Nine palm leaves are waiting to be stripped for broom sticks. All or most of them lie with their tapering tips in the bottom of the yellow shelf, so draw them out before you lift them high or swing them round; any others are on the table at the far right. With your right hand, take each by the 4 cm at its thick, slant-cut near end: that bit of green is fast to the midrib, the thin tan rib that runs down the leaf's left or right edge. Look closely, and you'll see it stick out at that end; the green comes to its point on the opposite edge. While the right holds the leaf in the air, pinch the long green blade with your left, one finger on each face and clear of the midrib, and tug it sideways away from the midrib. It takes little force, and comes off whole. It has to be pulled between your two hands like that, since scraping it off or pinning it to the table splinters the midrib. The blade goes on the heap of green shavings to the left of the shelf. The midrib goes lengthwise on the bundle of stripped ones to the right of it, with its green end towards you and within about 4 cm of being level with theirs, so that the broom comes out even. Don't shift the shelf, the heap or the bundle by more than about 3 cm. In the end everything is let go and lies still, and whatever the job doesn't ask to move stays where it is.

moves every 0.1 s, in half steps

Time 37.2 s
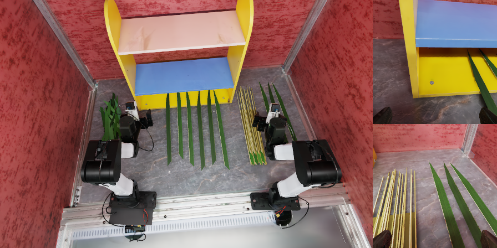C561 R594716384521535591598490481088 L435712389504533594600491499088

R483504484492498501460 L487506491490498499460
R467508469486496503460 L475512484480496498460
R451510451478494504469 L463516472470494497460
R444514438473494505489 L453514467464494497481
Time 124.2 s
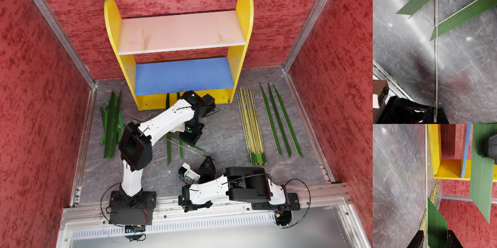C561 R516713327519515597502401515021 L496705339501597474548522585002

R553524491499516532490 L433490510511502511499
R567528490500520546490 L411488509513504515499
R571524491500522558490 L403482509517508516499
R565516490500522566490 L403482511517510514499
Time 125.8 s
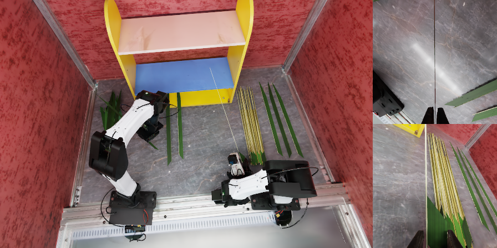C561 R558718328532532589584447488021 L447707346477595481563530572002

R537486532516520558490 L411514523497548512499
R533488533511520555490 L407514523495552514499
R519490528508512543490 L430508521497544512499
R514496523497508534490 L428510521497544512499
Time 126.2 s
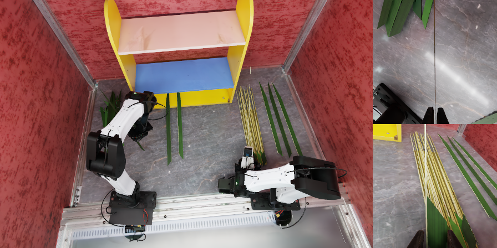C561 R565717332534538586593471476021 L434709349470593480574536557002

R512504523485504529490 L424512521497546512499
R514512519471500529490 L412520520495546514499
R511520513461494528490 L410520521497546514499
R503528506455486524490 L413520526501544512499
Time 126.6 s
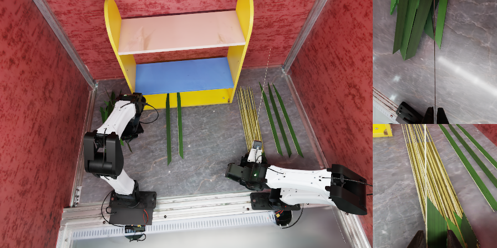C561 R570717335532552579595484472021 L424713350464591479581542542002

R500532504452478519490 L417522528503542512499
R498536500450472517490 L419524528505540513499
R492534497450468517490 L423524529507538513499
R482526496464470515490 L445514529509530511499
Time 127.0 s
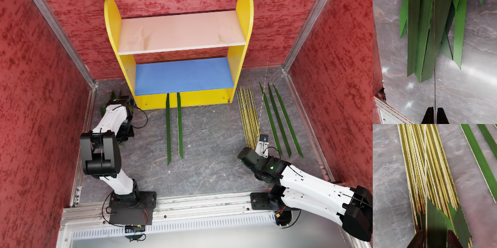C561 R576722336524574562597487479021 L411719351459589480586545525002

R478522496469468513490 L451510529511526509499
R476514498475470514490 L457508530513522509499
R484508502478474516490 L455512524511518509499
R481500506485476515490 L460510522511516509499
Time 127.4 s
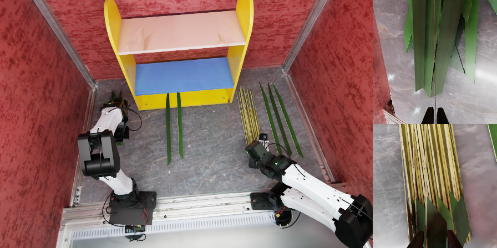C561 R577726334516585550599487490021 L405721352457589484588545516002

R479494508488478515490 L466506523511514509499
R477490512495480514490 L470506521511512509499
R481490512495484512490 L472504519511510509499
R483492512497484510490 L474506518511508509499
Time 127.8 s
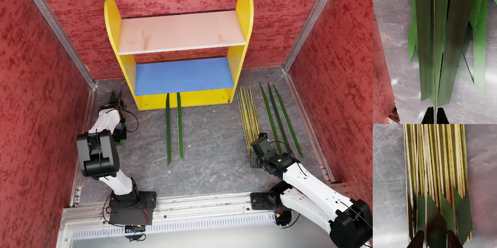C561 R577727334510589544599490496021 L403723353456589486588545513002

R485490515497486510490 L474506518511508509499
R487490515499486510490 L476506516511506509499
R484488517501490508490 L480502516509506509499
R484486517505492507490 L485498515509504509499
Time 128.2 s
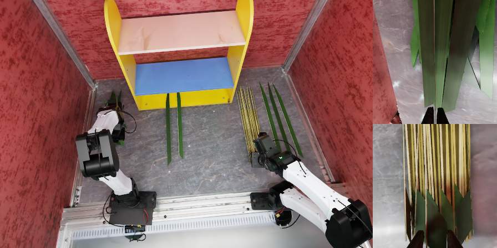C561 R577728333507592539600492501021 L400724354455589488588546510002

R484486519507494507490 L488498515509502507499
R486484519509496507490 L489498513509500507499
R486484521509496507490 L491498511509500507499
R486484521509496507490 L491498511509500507499
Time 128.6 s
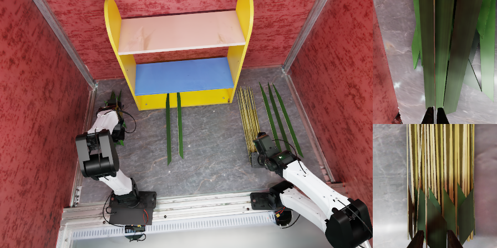C561 R577728333506592538600492502021 L400724354455588489588546510002

R488486519510498505490 L493498509509500507499
R490488517510498505490 L495496508508500505499
R493492511508500503490 L497494506506500503499
R495494508 L497492506
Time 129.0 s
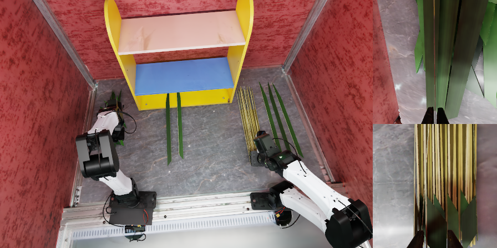C561 R576727335504591541600494503021 L399724355453588491587548511002

R498496504 L500494502
hold
hold
hold
hold
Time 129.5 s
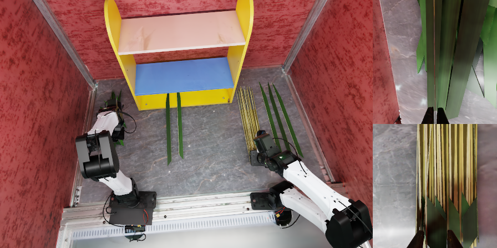C561 R575726336503591542600495503021 L399724356453588492587548511002

hold
hold
hold
hold
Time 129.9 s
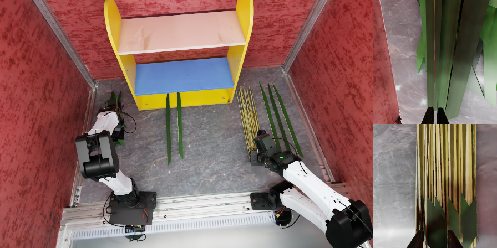C561 R575726336504590543600494503021 L399724356453588492587548511002

hold
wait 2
R494512497488500501490 L500508498496500500499
R486524497478502500490 L500516498492500499499
R486526497474502499490 L500518500490500499499
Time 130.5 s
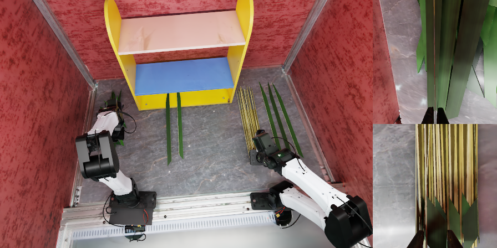C561 R575728336506592538600493502021 L399724355453588491587548511002

R488526495474502501490 L500522500488500499499
R492514495485500505518 L500518500490500499529
R494506497491500505518 L500512502494500499529
R496504496493500505515 L500508502496500502520
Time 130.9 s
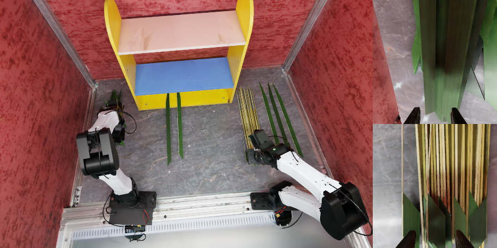C561 R574730336506595531600493502037 L399726355453588489587548510030

R496504496496500504500 L500508502
R496504496 L500508502
R496504496 L500508502
R498492496 L500476502
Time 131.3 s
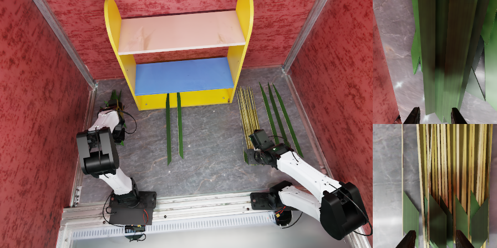C561 R574730336505595530600494502037 L399726355453587488587548509030

R498478498 L500444502
R500468498 L500416502
R503474494 L501428494
R481476492 L504454484
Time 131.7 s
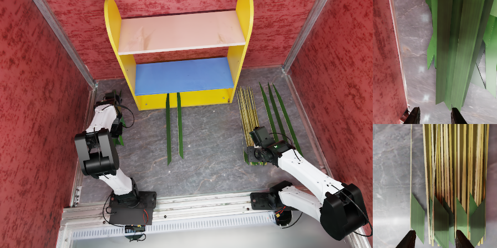C561 R573726337504595531600496502037 L398717358452587488587549510030

R457474492 L504478480
R430474497 L504490484
R426482501496504496500 L503492492
R430488501496508496500 L502492496
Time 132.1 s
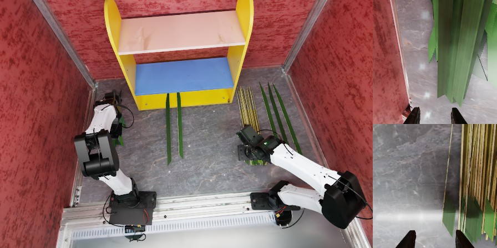C561 R560722338501596529600497507037 L399716356453587486587548508030

R458494500499510494500 L500492498
R457496504500512496500 L500492498
R449500503501510494500 L500492498
R431502505501508494500 L500496500
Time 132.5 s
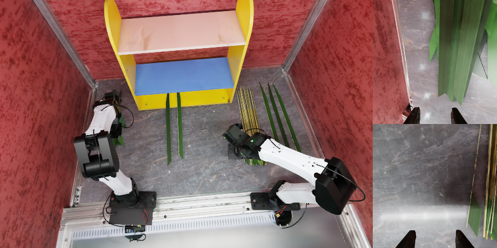C561 R549721338502596528600496506037 L399715355453587487587549509030

R449502505503508494500 L500500500
R451500507504508496500
R445500509504508496500
R427502509504506496500
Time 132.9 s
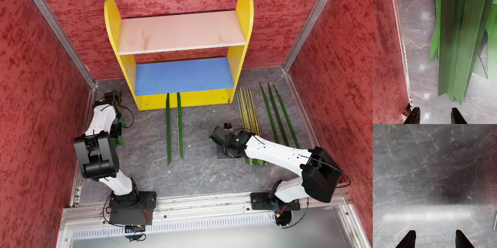C561 R538721339502596528600496505037 L399715355453587487587549509030

R447504507503506494500
R451502507503506494500
R447500509503506494500
R429500507505504494500
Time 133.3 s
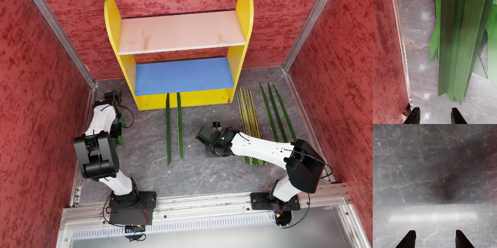C561 R526721341502596529600497504037 L399715355453587487587549509030

R451504503503502492500
R456506502503502492500
R453504503503504490500
R435504506503502490500
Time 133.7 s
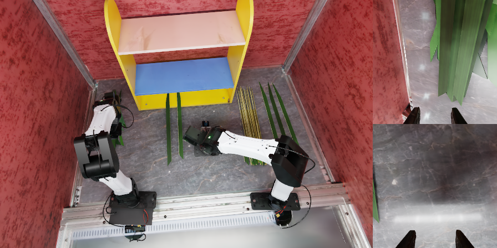C561 R514720342501596529600498504037 L399715355453587487587549509030

R454506502503502490500
R458510502503502490500
R458514502503502488500
R441516504503500488500
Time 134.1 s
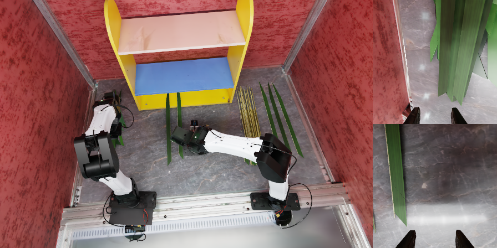C561 R504720343500595530600498505037 L399715355453587487587549509030

R456518502503500490500
R472522499503500488500
R484522500503502488500
R480524502503502488500
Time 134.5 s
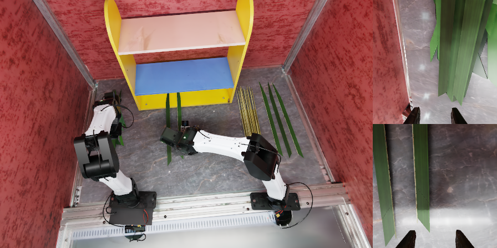C561 R493723344500595530600499506037 L399715355453587487587549509030

R482524500503500488500
R490522499503500488500
R496520500503500488500
R498518500503500490500
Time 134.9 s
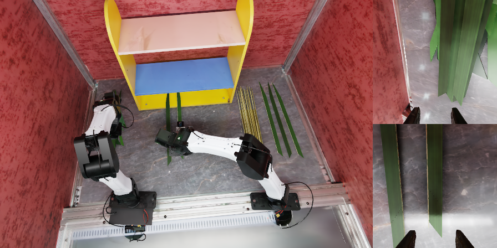C561 R489724344500595531600498506037 L399715355453587487587549509030

R498518500503500490500
R498518500503500490500
R496518500503500490500
R502518498503500488500
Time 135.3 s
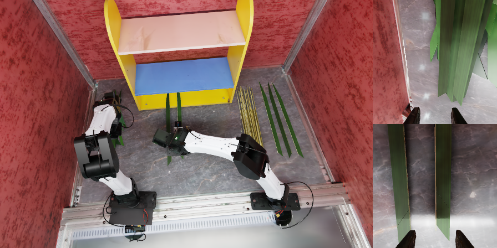C561 R486725344499595531600499506037 L399715355453587487587549509030

R508516497503500488500
R512514497503502488500
R514512497503502488500
R514512499503502490500
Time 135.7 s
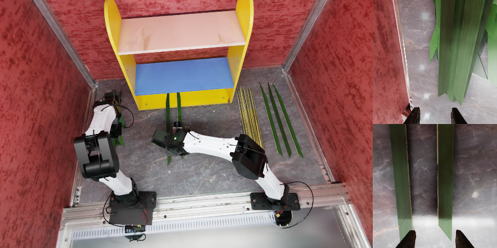C561 R486725344500595531600498506037 L399715355453587487587549509030

R514514497503500490500
R512514497501500490500
R510512497501500492500
R508508499
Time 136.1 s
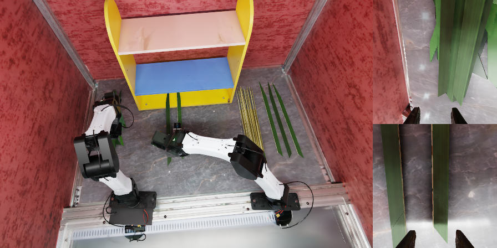C561 R487727344504595532600494506037 L399715355453587487587549509030

R504500500
hold
hold
hold
R500524498 L531498495500492496500
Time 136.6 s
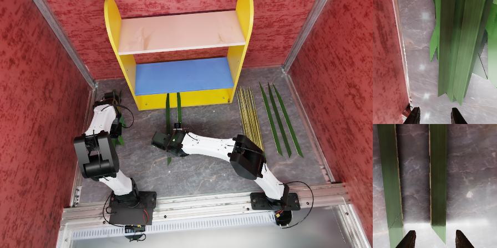C561 R488727344505595532600493506037 L399715355453587487587549509030

R502544498 L553496491499484494500
R502548496 L557496488499484494500
R498536498 L556492485499480492500
R492524501 L550488487501480492500
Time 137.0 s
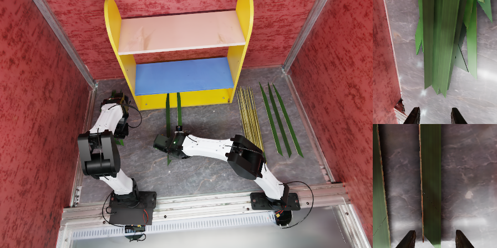C561 R489733343506595531599491506037 L406716355454587484587548514030

R492520501 L549486489501480492500
R496518500 L545488490501482492500
R496516500 L539490490499484492500
R498516498 L531490491499486492500
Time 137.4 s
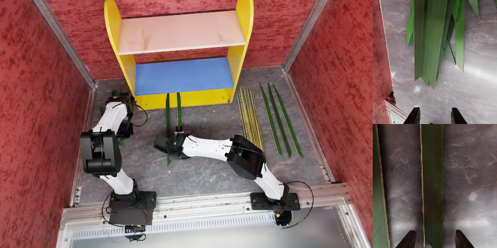C561 R489734343505595532600492506037 L411715354456588482586547520030

R498514498 L529490491499488492500
R498516498 L529490493499490492500
R498514498 L529490493499490492500
R498514498 L527490493499492492500
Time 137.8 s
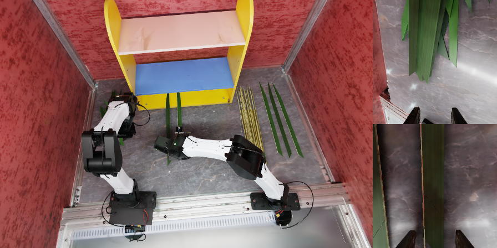C561 R489734343505595532600493506037 L414715353458589480586546523030

R500514498 L521490494499494494500
R500514498 L517490494499494494500
R498510500 L513490495499496494500
R498510500 L511490495499496494500
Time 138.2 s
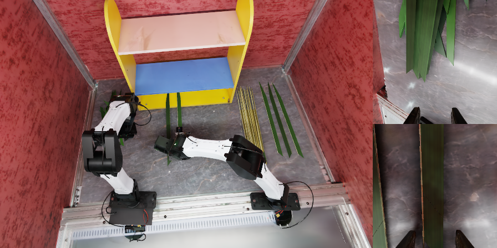C561 R489735343505595532600493506037 L415715353459589480585546525030

R498510500 L510490497499498494500
R498510498 L508490497
R500508498 L506492497
R500506498 L504494496
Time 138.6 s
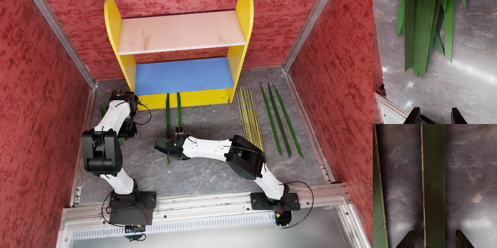C561 R489735343504595532600493506037 L416714353461590479586544526030

R502506498 L502496496
R502506498
R502506496
R502506496
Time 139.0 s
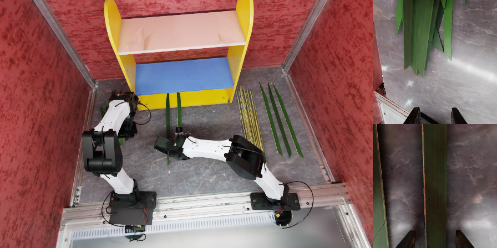C561 R489735343504594533600494506037 L417714352461590478586543525030

R504506498
R502504498
R502504498498498498481 L522498498500494500500
R502504498498498500481 L545496494500488498500
R504504496498498498471 L571496489501480494500
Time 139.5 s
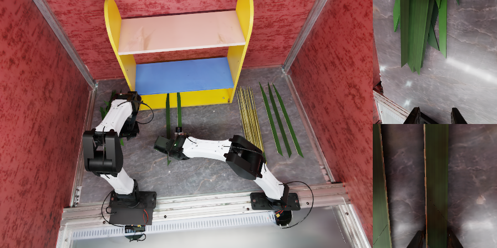C561 R488735343503594533600495506021 L421713352462590479586543528030

R506504497498500498479 L584498482499472492500
R506504497498500498480 L564502480497474494500
R507490493508500499480 L552504481496476496500
R507478489518498498480 L544504482496478496500
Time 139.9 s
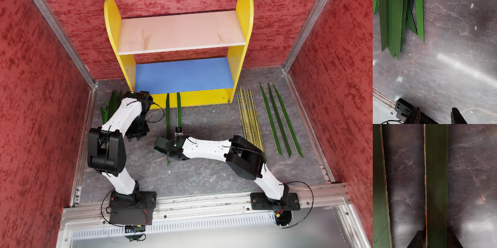C561 R488735343503593535600494506021 L431712351467592477585539536030

R519462474515496487490 L550502481497476494500
R530444459507494475490 L558500482499474492500
R542436440500492464490 L566500480501472490500
R543426434502490460490 L566498478501472490500
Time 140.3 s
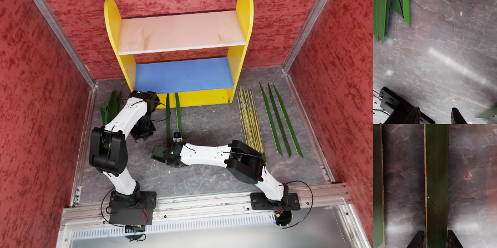C561 R490732336512592538598482511021 L440712349474593476582535545030

R541436448505492466490 L554500479501474492500
R552452445508492463490 L554498479501474492500
R558462441508490461490 L554494479501474490500
R549464451509490465490 L550492483503478492500
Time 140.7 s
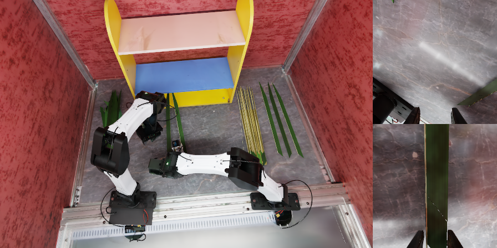C561 R496727325526588540592465517021 L448712347480595475578530554030

R547466446511484465490 L554490481503476490500
R551468447516480463490 L556488479503474490500
R544470464515486471490 L544488482503478492500
R549476469515482467490 L546484482503478492500
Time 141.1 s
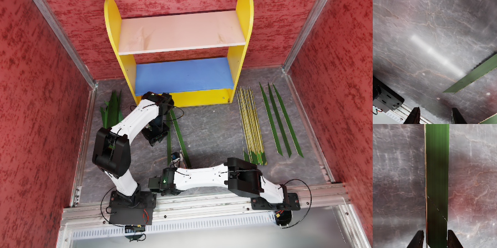C561 R500726315534582547583451525021 L456711345486596475574526562030

R555478475517478466490 L550482481505476492500
R560480480522470462490 L558480480505474492500
R558478484524466460490 L562480478503474492500
R549472497524462462490 L560482482503474492500
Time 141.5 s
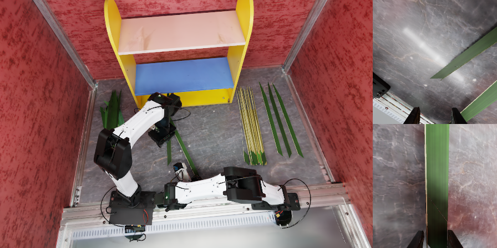C561 R508727309540571558569435531021 L466709343492597477568522570030

R541464512526462464490 L558484482501474494500
R537460528526460462490 L558490484498476496500
R531454535528458463490 L558494484496476498500
R524448545528458465490 L558500486494478499500
